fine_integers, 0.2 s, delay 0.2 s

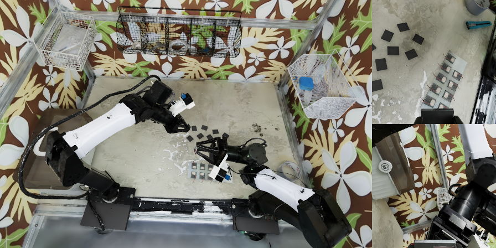R 137 -42 273, 1 99 17, 26 -16 95, 28. L 235 14 242, 8 -71 -70, -82 -45 36, 22. Camera -169 -16 926, 52 3 -85, 9 -100 2
13692,-4198,27342,-2592,-18924,-22425,2810,23544,1385,24171,21638,-10854,5494,2167

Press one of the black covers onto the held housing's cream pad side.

13705,-4198,27363,-2580,-18916,-22450,1526,13928,3964,29082,15095,-11108,9138,824
